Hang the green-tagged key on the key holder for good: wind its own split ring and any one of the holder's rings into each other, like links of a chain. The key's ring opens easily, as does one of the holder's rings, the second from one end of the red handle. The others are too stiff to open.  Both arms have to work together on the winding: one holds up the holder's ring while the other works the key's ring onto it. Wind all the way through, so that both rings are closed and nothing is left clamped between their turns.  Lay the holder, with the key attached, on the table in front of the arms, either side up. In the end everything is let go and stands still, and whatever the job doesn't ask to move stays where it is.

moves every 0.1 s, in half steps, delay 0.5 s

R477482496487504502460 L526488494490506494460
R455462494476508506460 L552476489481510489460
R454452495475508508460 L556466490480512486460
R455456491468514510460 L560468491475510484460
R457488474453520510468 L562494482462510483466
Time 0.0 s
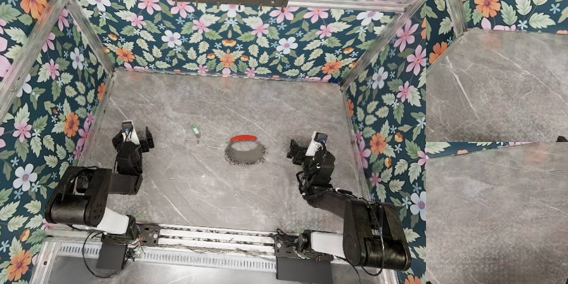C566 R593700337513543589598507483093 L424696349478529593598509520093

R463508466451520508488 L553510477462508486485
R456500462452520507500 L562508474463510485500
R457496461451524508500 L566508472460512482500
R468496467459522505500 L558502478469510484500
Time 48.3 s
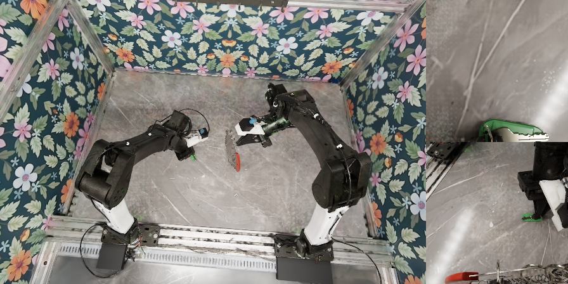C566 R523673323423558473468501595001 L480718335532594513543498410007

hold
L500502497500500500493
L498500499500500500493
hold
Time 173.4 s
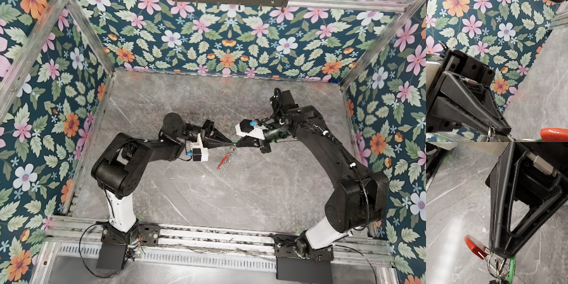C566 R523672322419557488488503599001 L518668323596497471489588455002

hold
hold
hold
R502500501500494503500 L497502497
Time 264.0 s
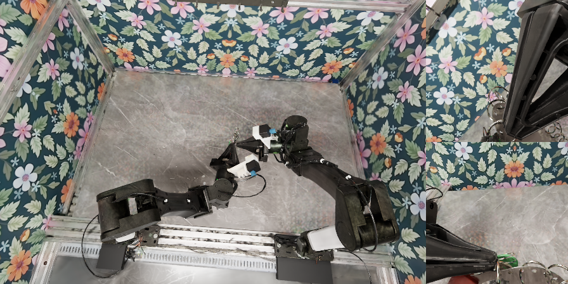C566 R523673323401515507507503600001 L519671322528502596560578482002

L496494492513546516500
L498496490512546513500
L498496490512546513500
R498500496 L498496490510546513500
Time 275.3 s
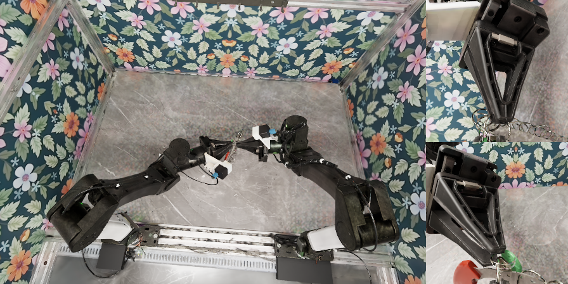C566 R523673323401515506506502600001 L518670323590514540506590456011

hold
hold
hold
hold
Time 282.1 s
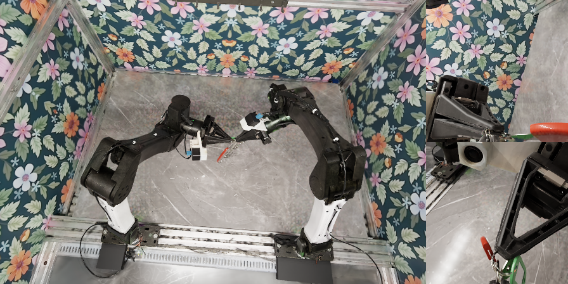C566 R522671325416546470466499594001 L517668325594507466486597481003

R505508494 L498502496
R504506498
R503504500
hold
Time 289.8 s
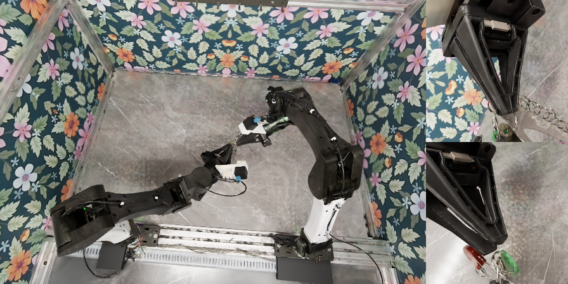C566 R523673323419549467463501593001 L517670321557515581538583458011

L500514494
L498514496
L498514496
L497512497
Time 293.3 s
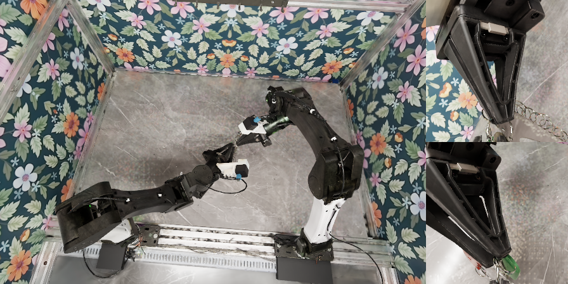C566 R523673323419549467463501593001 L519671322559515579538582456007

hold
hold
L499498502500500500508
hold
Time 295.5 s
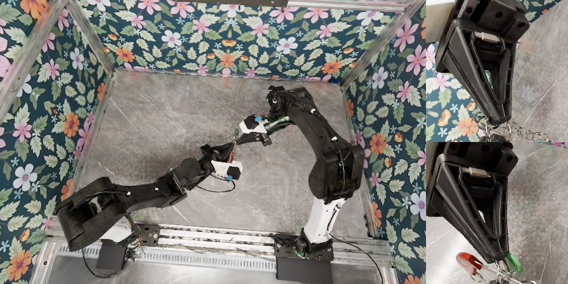C566 R523672324418548468464500593001 L519670323577507564528586458003

R504504498 L495500490524548502500
R504504498 L498498490521548502500
R504504498 L498498490521550502500
R504504498 L498498490519550503500
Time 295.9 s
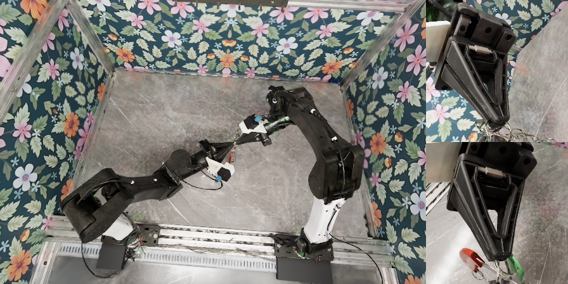C566 R523672324418548468463500593001 L518670323589501545518591462003

R504504498 L498498490519552503500
R503504497 L498498490516552506500
R501504498 L496498492516552506500
R503506500 L495498493513552506500
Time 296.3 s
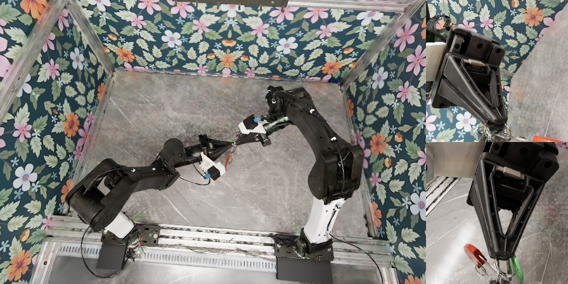C566 R523672323418548468463500593001 L518670323597500523508593465003

R502506501 L495498493512552505500
R502506501 L495500493509546505500
R502506501 L497500495507540504500
R502506501 L497500495507534504500
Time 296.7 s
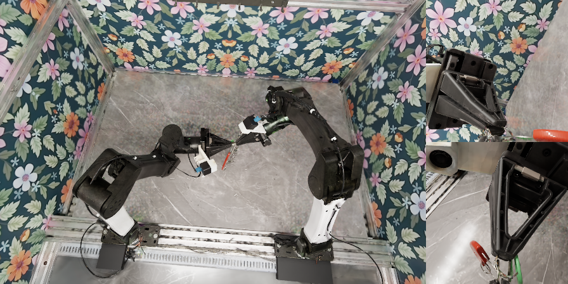C566 R523672323418548467463501593001 L518670323600501497498595470004

R500504503 L495500496506530502500
R500504503 L495502496504520501500
R500504503 L495502496504512498500
R500504503 L495502496504508498500
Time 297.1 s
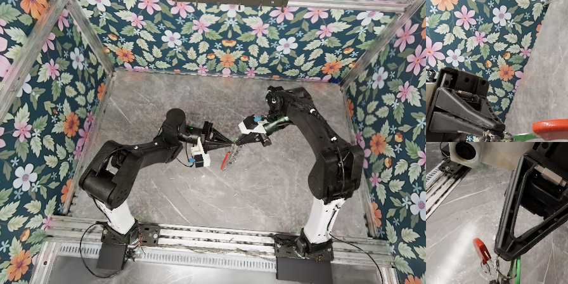C566 R523672323418548467463501593001 L518669323596504474488596474004

R500504503 L495502496503506497500
L495500496501506498500
L495500496501506498500
L495500496501506498500
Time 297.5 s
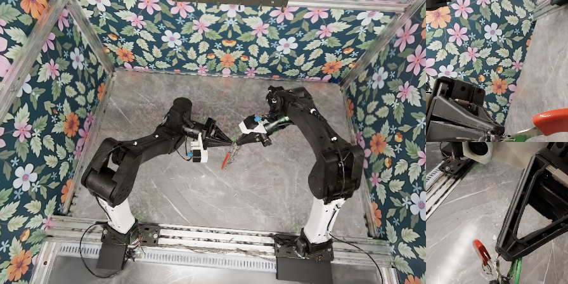C566 R523672323418548467463502593001 L518669323593507465484596476004

L495500496
L495500496
L497500497
hold
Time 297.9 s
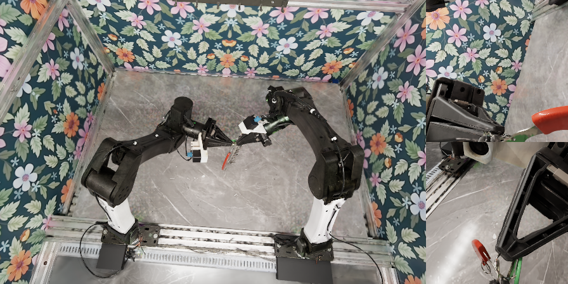C566 R523672323419548467463501593001 L518669323593507464484596477004

hold
hold
hold
hold
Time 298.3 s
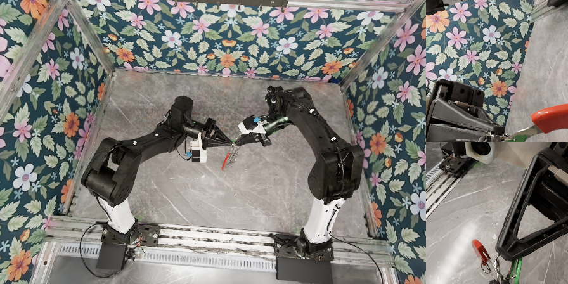C566 R523672323419548467463501593001 L518669323593507463484596478004

L501502498
L501502498498500499514
L501502498498500499509
L503504500
R490486502499502507500 L509514502496496505500
R487484502499502510500 L510518501493494505500
R489484501499502510500 L510520501492494506500
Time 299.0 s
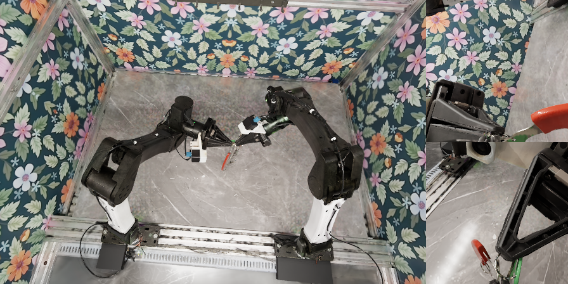C566 R523673323420550467462501593001 L517669323592506462485597479008

R489484501498502509500 L506518502495494506500
R490484499498502509500 L498516506496496505500
R493488499498502506500 L490512505
R494490500 L486506504
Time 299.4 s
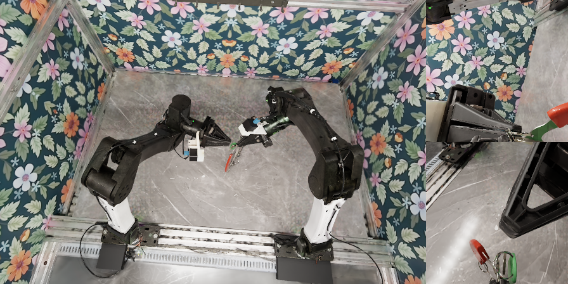C566 R524675323421552467462502593001 L517667323592505460487597481013

R497494500 L486502504
R500496500 L481496507
L478492510
L479486509
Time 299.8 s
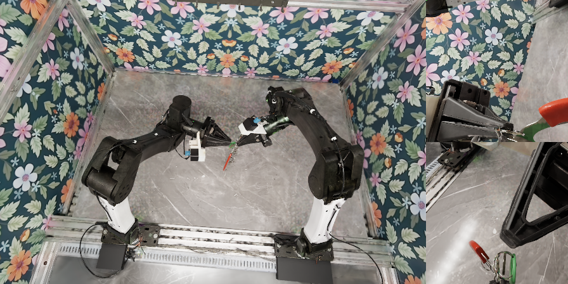C566 R523674323419549467463501593001 L517669323592506462485596478013

L485482505504502495500
L489482501504504495500
L491480498504504495500
L491480498504504495500
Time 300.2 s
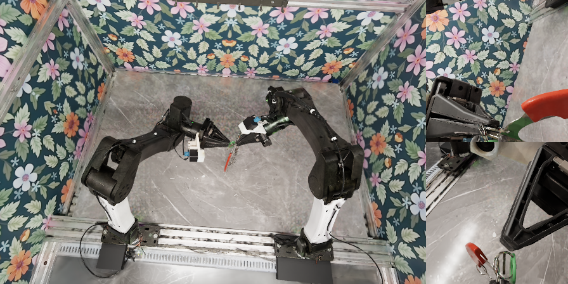C566 R523673323419549467464502593001 L515671324593507463483596476013

L493480499504504495500
L493480499504504495500
L494480500505504497500
L496482499505502497500
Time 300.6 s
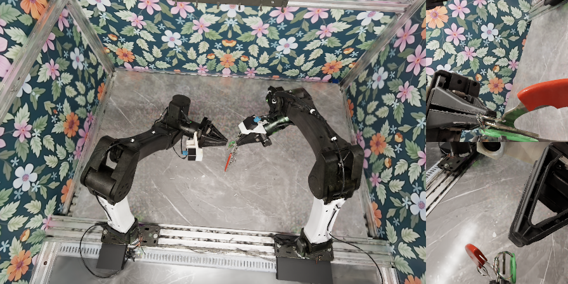C566 R523673323419549467464502593001 L514672325593507464483596476013

L497486497
L497492495
L498494496
L500498497
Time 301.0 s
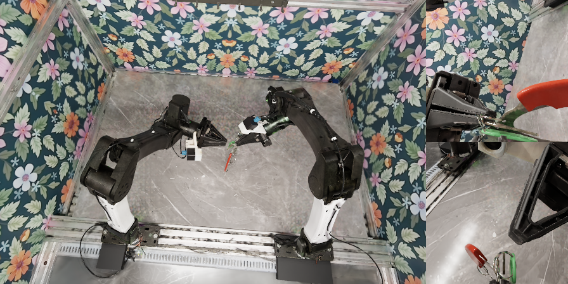C566 R523673323419549467464502593001 L513671325593507463484596476013

hold
hold
hold
hold
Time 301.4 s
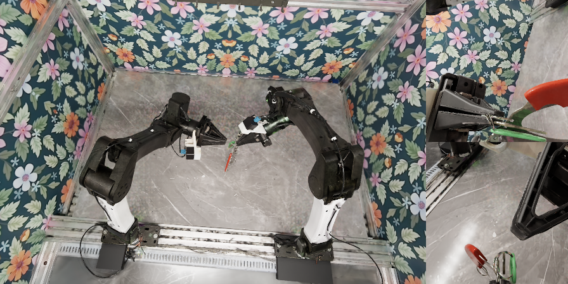C566 R523673323419549467464502593001 L513669325592506462485596478013

hold
hold
hold
hold
L497500497497484500500
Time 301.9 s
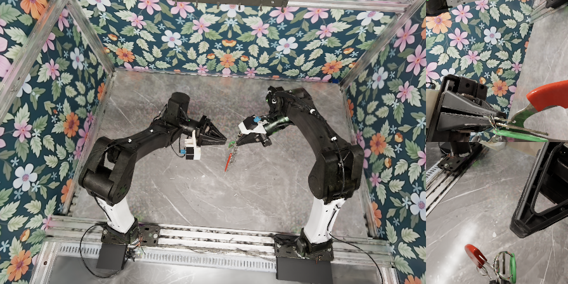C566 R523673323419549467464502593001 L513669325592506462485596478013

L494502495496468502500
L493496496497454500500
L498478509504446498500
L501470514507442498500
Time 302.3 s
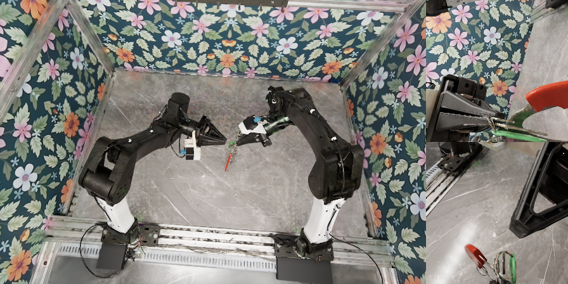C566 R523673323419549467464502593001 L513669325592506462485596478013

L502476513504440498500
L504486511501438498500
L504494511498438499500
L501496514497436500500
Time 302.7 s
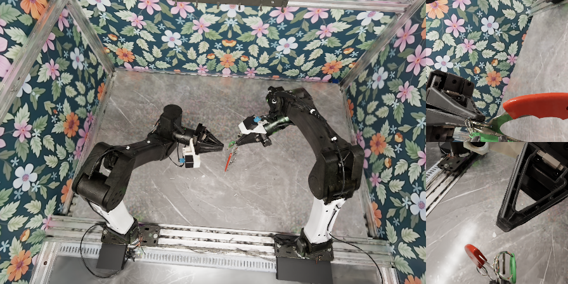C566 R523673323419549468464502593001 L510672321597508477485594471013

L500492516499434502500
L497492516499434502500
L496496515497434500500
L493506518495432503500
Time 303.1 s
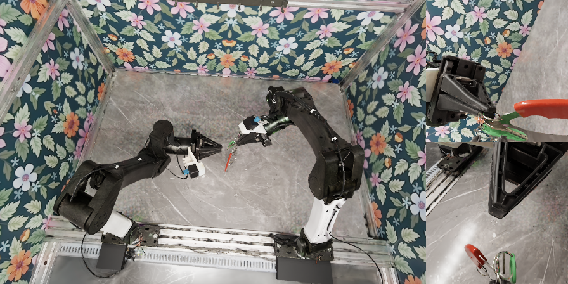C566 R523673323419549468464502593001 L509670318600509503492594468013

L493512518490430505500
L494510519490428505500
L493508520493426505500
L487512528493442505500
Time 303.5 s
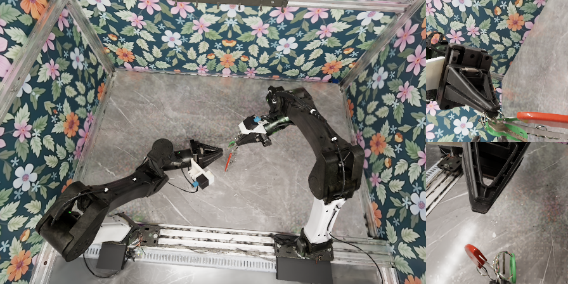C566 R523673323419549468464502593001 L510668314595509529501595468013

L483510530496444505500
L485502530497446503500
L496496517499452502500
L504492514499452502500
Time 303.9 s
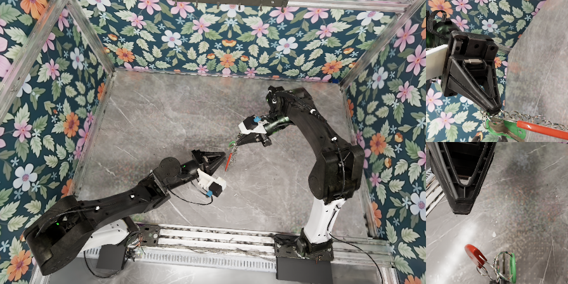C566 R523673323419549468464502593001 L513668311585511552508594466013

L502490520497448500500
L503492515497450500500
L497494519500462500500
L492496519502472501500
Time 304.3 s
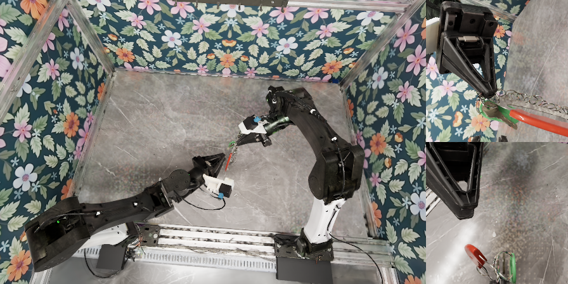C566 R523673323419549468464502593001 L512670311572515568512593466013

L493496518502482501500
L498494512500488500500
L504492511501492498500
L506490508501494498500
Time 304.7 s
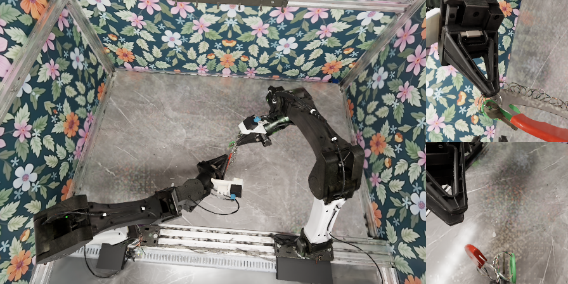C566 R523673323419549468464502593001 L514669311558516580518593468013

L508490506
L505494504
hold
hold
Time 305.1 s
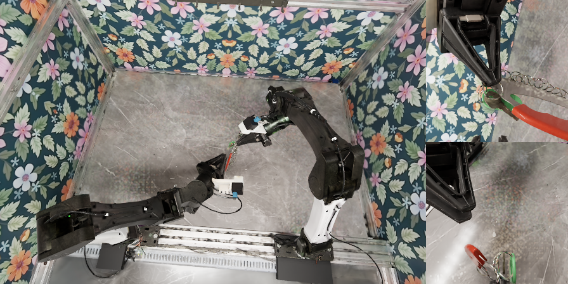C566 R523673323419549468464502593001 L512670312553517583518593469013

hold
hold
hold
L506498505493498505500
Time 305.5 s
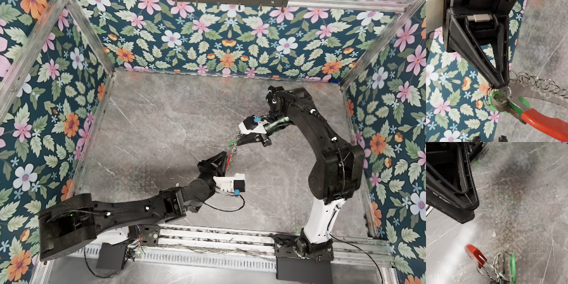C566 R523673323419549468464502593001 L512669313551516584520593470013

L509498511484496510500
L513496516477494515500
L507506516473492519500
L503518515469492524500
L499530517467492527500
L497534519465492528500
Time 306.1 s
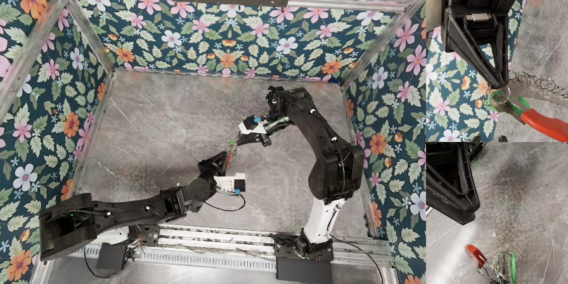C566 R523673323419549468464502593001 L514668314551518584519593468013

L496536515467494527500
L491536508472496524500
L490538505480498517500
L491538508488498514500
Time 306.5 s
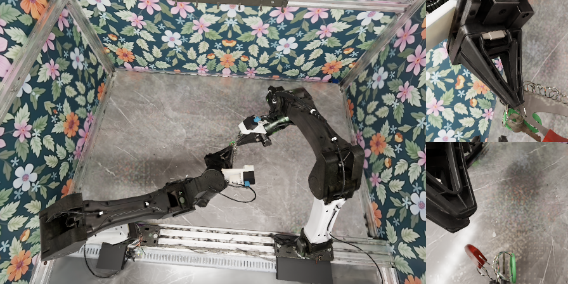C566 R523673323419549468464502593001 L518663317547530583516590459013

L494530508492500509500
L497520510495500506500
L499510510
L501508508
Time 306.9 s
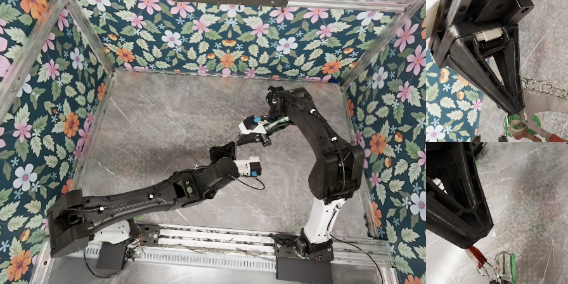C566 R523673323419549468464502593001 L519664319541543580510585449013

L499506507
L499504504
L498502506
L499502504
